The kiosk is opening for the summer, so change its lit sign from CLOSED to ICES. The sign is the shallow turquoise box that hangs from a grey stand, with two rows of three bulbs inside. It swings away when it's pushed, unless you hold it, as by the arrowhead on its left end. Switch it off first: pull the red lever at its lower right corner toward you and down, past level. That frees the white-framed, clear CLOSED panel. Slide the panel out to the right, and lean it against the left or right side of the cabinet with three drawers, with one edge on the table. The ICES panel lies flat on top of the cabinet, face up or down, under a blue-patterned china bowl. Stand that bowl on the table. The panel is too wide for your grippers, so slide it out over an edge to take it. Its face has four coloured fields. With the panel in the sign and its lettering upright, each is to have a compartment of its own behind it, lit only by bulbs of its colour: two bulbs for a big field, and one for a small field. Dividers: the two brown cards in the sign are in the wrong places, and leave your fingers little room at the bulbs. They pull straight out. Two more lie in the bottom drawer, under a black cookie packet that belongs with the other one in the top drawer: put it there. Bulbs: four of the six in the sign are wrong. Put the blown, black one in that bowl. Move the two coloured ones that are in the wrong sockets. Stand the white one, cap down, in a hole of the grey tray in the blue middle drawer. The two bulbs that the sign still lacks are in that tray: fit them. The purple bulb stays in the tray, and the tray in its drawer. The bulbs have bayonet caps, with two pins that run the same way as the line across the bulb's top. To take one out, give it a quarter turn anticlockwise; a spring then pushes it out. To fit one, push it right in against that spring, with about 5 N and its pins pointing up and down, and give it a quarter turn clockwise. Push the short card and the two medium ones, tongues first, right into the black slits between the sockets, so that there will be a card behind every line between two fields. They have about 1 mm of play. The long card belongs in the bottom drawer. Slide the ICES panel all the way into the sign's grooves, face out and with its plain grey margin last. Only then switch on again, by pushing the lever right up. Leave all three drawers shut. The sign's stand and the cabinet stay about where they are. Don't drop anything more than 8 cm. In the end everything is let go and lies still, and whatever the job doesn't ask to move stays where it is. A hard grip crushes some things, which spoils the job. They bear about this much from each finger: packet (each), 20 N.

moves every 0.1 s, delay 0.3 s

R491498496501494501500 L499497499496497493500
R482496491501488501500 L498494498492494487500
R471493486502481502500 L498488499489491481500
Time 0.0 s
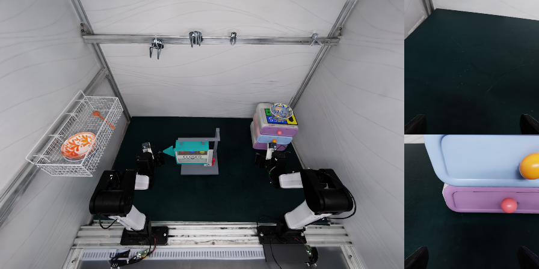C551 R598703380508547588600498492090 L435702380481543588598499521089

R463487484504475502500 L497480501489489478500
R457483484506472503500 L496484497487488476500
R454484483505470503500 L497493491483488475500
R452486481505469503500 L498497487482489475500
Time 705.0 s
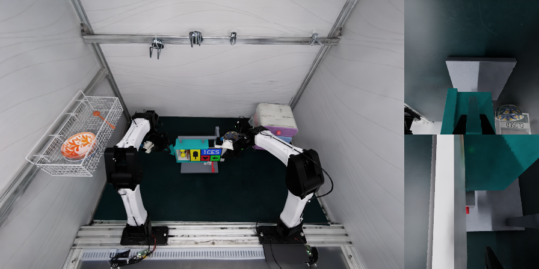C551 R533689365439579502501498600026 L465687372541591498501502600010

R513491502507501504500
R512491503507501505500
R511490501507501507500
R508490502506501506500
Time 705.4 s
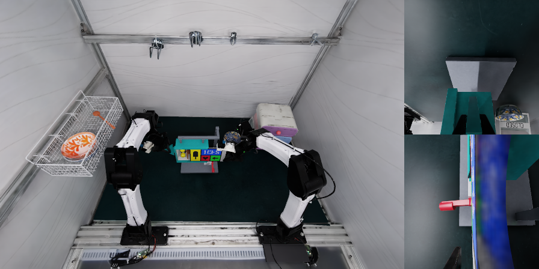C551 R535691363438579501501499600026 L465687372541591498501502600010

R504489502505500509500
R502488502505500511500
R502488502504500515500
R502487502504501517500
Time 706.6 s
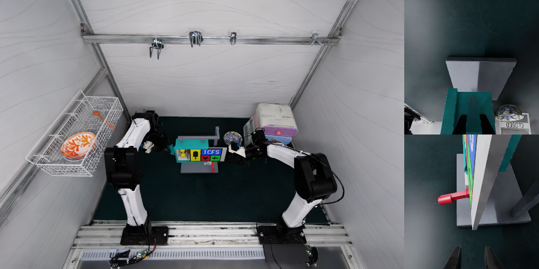C551 R542694363417555508507497600026 L465687372541591498501502600010

R497482502504500505500
R498483501504500505500
R498485501503500504500
R499491500
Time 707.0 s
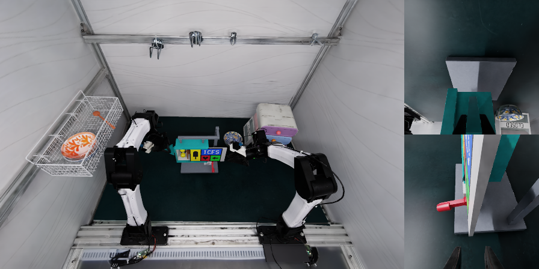C551 R541692364415551508507495600026 L465687372541591498501502600010

R500497500
hold
hold
hold
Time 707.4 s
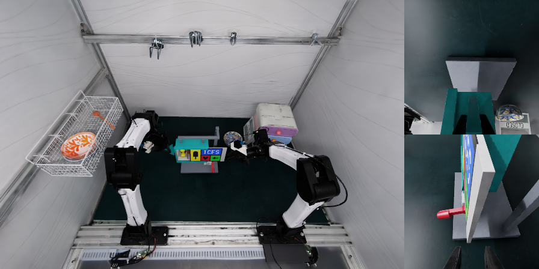C551 R541687364413548510507492599026 L465687372541591498501502600010

hold
R500501500500500499474
R500501500500500499474
R500501500500500499491
hold
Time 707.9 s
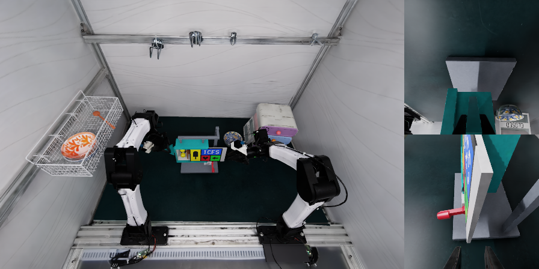C551 R541687364412547510507492599018 L465687372541591498501502600010

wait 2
R493501500
R487501500
R482501501
R477501502
R477502503501501500500
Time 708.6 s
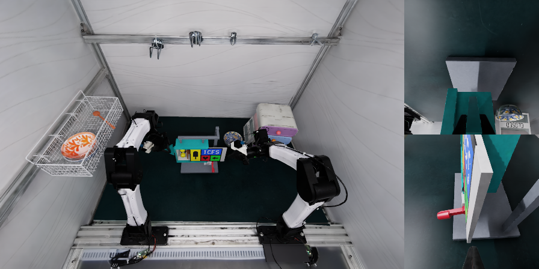C551 R540687364412547510507493599000 L465687372541591498501502600010

R478503504
R478504504
R477505504
R477506504
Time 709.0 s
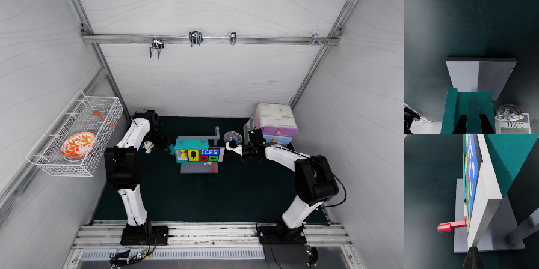C551 R534686363412547509506492600000 L465687372541591498501502600010

R477507505499502500500
R484508506
R485509507
R486509507
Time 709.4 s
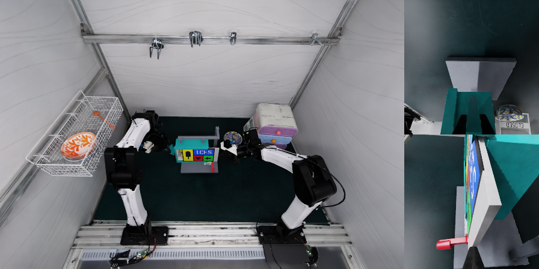C551 R527685363412546509505491599000 L465687372541591498501502600010

R486508507
R486507507
R487506507
R489505508
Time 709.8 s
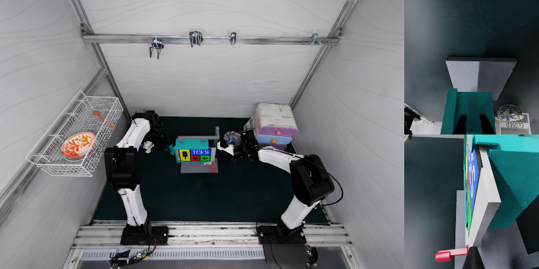C551 R523686363412546509506493600000 L465687372541591498501502600010

R488504508
R487504509
R487503509
R489502509
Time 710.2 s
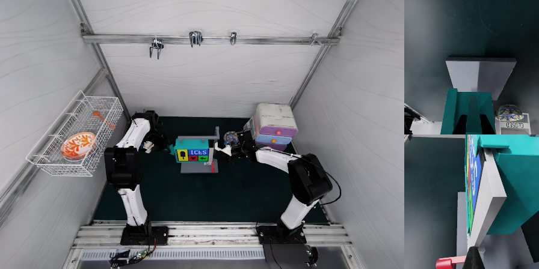C551 R521687362412547508506494600000 L465687372541591498501502600010

R491502508
R491501508
R491501508503500501500
R491501507503500501500
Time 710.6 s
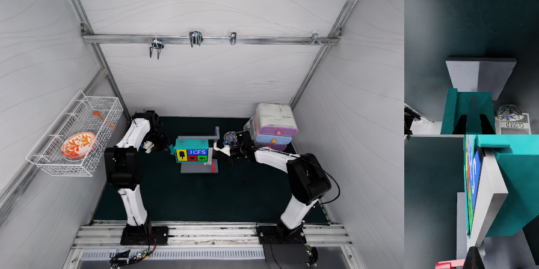C551 R520687362412547509507495600000 L465687372541591498501502600010

R491498505504499501500
R491497504504499501500
R491497504504499502500
R492496503504498502500
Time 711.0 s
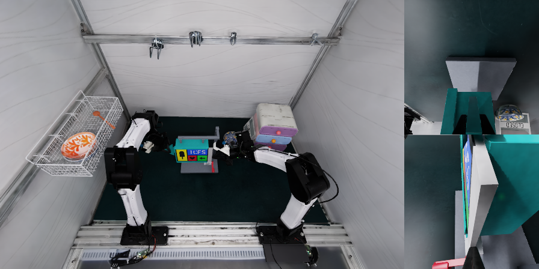C551 R520688363413548509509496600000 L465687372541591498501502600010

R492495501504498502500
R492494501504498502500
R492494501504498502500
R492494501504498502500
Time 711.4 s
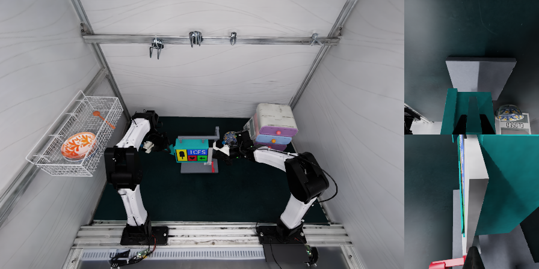C551 R520689364413549510509496599000 L465687372541591498501502600010

R492494501504498502500
R492494501504498502500
R499494500504498502500
R506493500504498502500
R512498495504498502500
R518502490503498502500
R520516485499497507500
R520526481495496511500
R515518486496496511500
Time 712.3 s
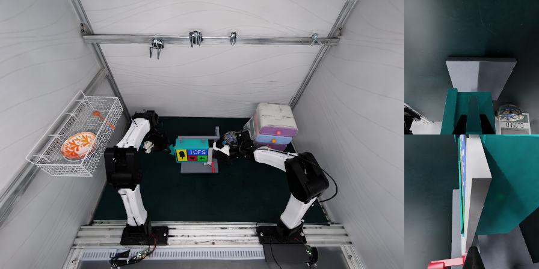C551 R520690364413548510508493599000 L465687372541591498501502600010

R509523489496496511500
R506528490495496512500
R506535489495497509500
R506538490495498506500
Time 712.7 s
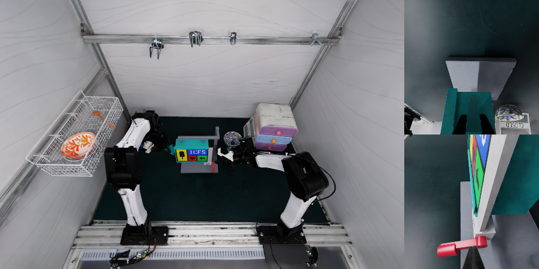C551 R524696360410543507506496600000 L465687372541591498501502600010

R505532492498499504500
R504528493500500504500
R499519493
R494510494
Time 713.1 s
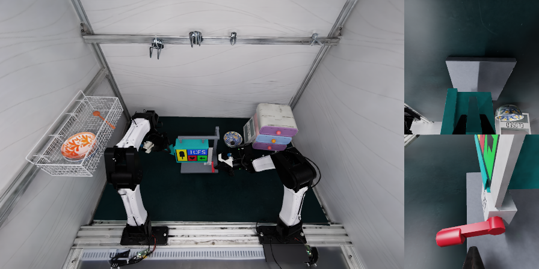C551 R524708358407537503504501600000 L465687372541591498501502600010

R488501495
R487503495
R488505497497501499500
R489506500497502499500
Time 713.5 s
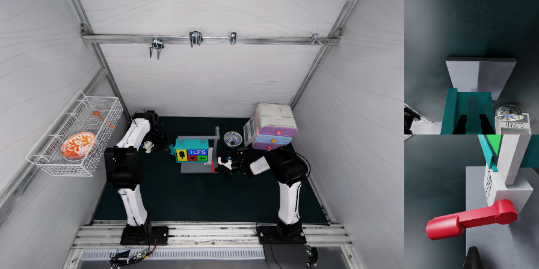C551 R521713357406534503503498600000 L465687372541591498501502600010

R494505502497503498500
R500504502498503498500
R503496501498502499500
R504488499
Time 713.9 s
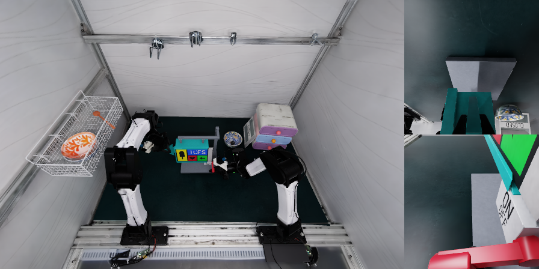C551 R516713356406533502502499600000 L465687372541591498500502600010

R504481498
R505473496
R504465494
R504462492
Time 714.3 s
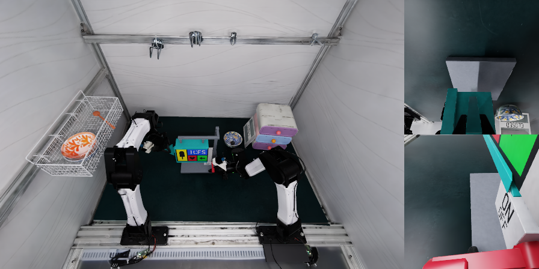C551 R516713356406534503503500600000 L465687372541591498500502600010

R504463492
R503463493
R503466497
R502467500 L500500502
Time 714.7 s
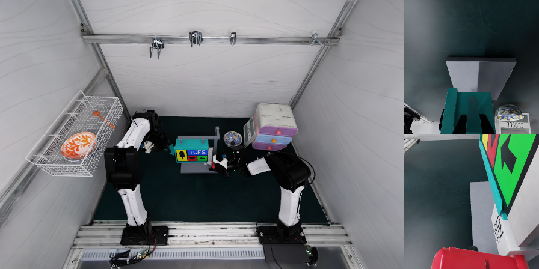C551 R516706356406535503504501600000 L465687372541591498500502600010

R500468505502499502500 L500500503
R501470508502499502500 L500500502
R503477508 L500500503
R505482506 L500500502
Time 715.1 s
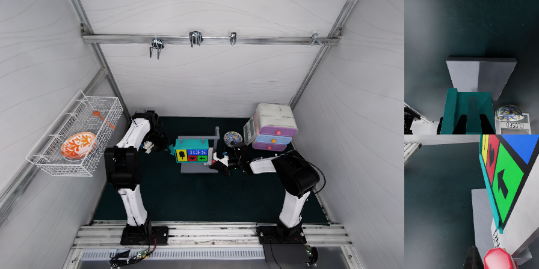C551 R517699355407536504505503600000 L465687372541591498500502600010

R506486506 L500500503
R507488506 L500500503
R507489508 L500500503
R507491509 L500500502
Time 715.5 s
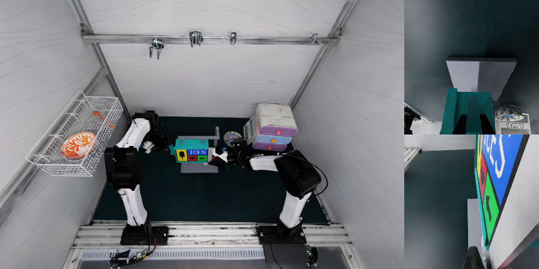C551 R515694358406535503504501600000 L465687372541591498500502600010

R508492509 L500500502
R509496507 L500500502
R509497508 L500500502
R510497508 L500500502
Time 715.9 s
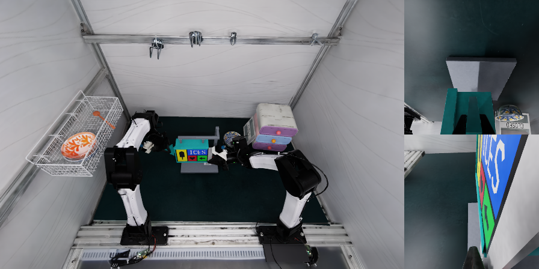C551 R514692359406534501502502600000 L465687372541591498500502600010

R510497508 L500500502
R508497507 L500500502
R506498507501503499500 L500500502
R505499506501503499500 L500500502
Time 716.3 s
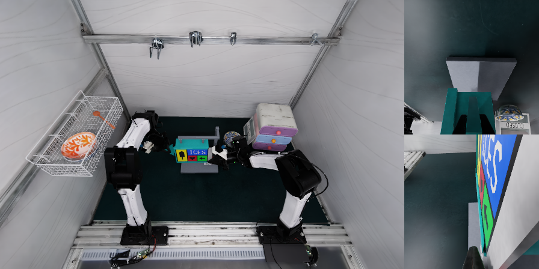C551 R515692359406534500501503600000 L465687372541591498500502600010

R504499505501503499500 L500500502
R503499505501503499500 L500500502
R503499505501503499500 L500500502
R502500504 L500500502
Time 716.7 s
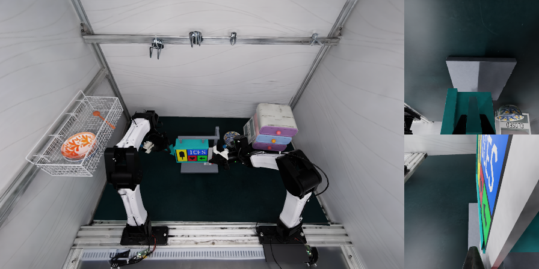C551 R516691359406533500501503600000 L465687372541591498500502600010

R502500504
R501501503
R501501503
R501501503
R501501503
R501501503
R501501503
R501501502
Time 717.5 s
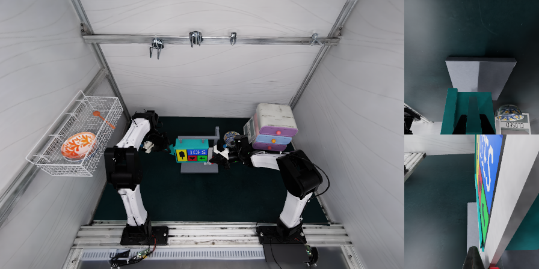C551 R516691359406534501501503600000 L465687372541591498501502600010

R501501502
R500501502
R500501502
hold
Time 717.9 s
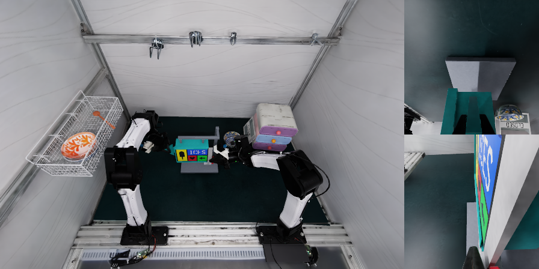C551 R516691360406534501502502600000 L465687372541591498501502600010

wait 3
R504501494 L500500501500500500509
R509502486
R514501479 L500500500500500500514
R514500470497497501500 L500500499499499500507
R517491463497492502500 L498499501500498500511
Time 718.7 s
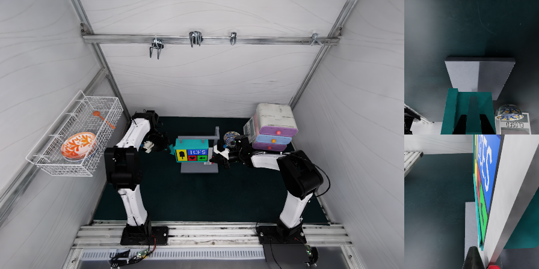C551 R517691360406534504504500600000 L465687372541591499501501600010

R521485458496489503500 L492498505502496501506
R514487461494488504500 L491498507503496502505
R513489458492486504500 L493499507503496502510
R514492453489484505500 L493499507503497502509
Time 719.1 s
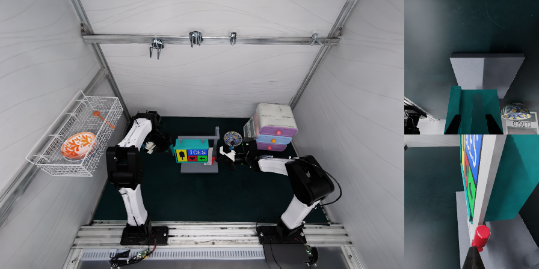C551 R526690360409537516515495599000 L467688370543590494505504600023

R508496453488483505500 L485500507505497502505
R500496456488484506500 L478501506506498502500
R489500458488483507500 L472501504507498502500
R485500461488484508500 L473497503509499502500
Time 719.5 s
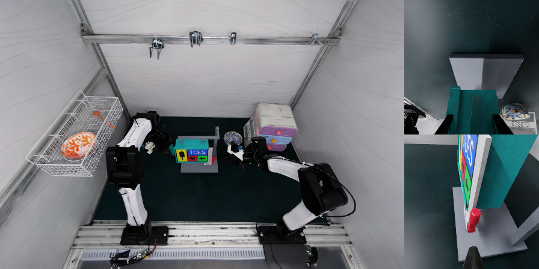C551 R535686360410539520517490598000 L466688371543590495503504600035

R485498463489485508500 L480493502510501502500
R485497464489485508500 L484489503511500502500
R487497467490486508500 L486488503510500503500
R490496474492489507500 L486490503509499503500
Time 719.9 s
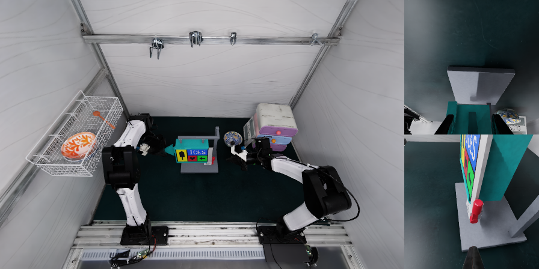C551 R538686358410540518516492598000 L458691371543590499498503600035

R494496481494492507500 L487491503509499503500
R495495487495494506500 L488491503508499503500
R497495492497496504500 L489491503508499503500
R498496496499497503500 L489490504508499503500
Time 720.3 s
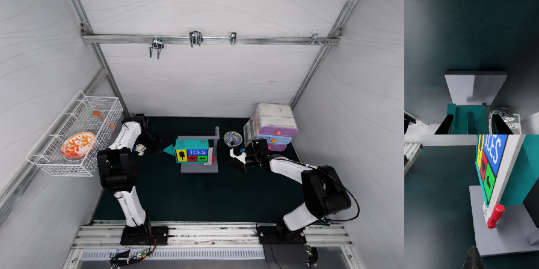C551 R535686352408538509508498600000 L454690371542591504495497600035

R498497499 L490491503508499503500
R499498501 L493491503507500503500
R499499503 L495491503506501502500
R500500503 L497491503505501502500
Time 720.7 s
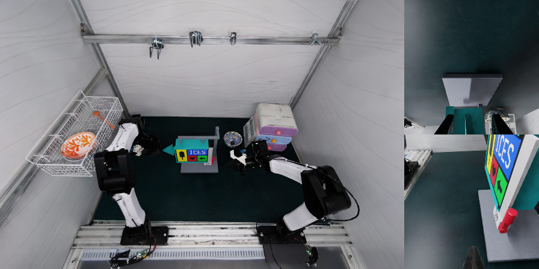C551 R534685349406535503504502600000 L451690372541591508493494600035

R500500503 L497492502505501502500
R500500503 L498492502505501502500
R500500503 L498492502505501502500
R500500503 L498492502504501502500
R500499503 L498495501503501502500
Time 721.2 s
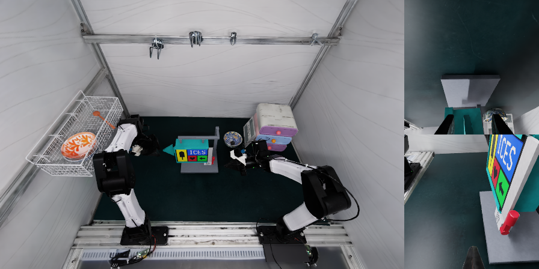C551 R534685348406534503503502600000 L450689372541591510492493599035

R500499503
R500499502
hold
hold
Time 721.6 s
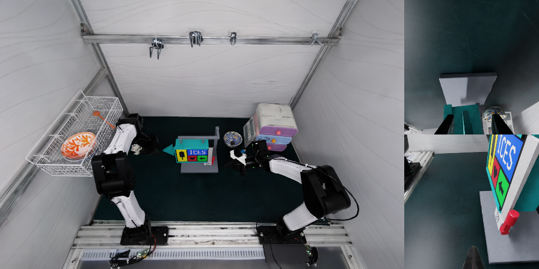C551 R534685349406534503503501600000 L450687372539591514493488599035

hold
R500500501500501500520
R500501501500501500520
R500501501500501500515
hold
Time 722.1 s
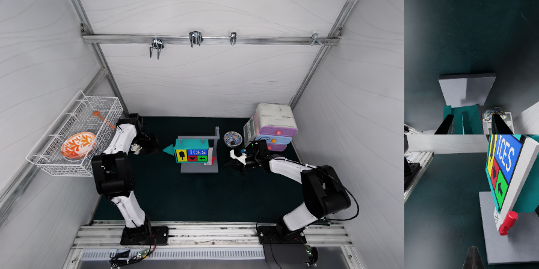C551 R534685349406534503503501600003 L450687373539591514493488599035

R501502499
R501502499
R501502498498500499520
R501502498498500499520
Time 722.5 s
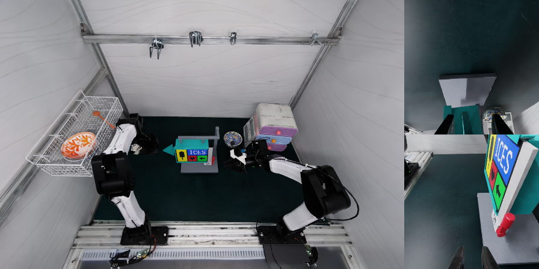C551 R534684349406533504504499600020 L450687372539591514493488599035

R501502498498500499511
R501502498
hold
hold
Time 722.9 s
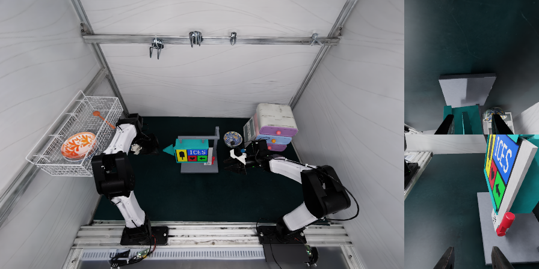C551 R534685349406534504504500600039 L450687372539591514493488599035

hold
hold
hold
hold
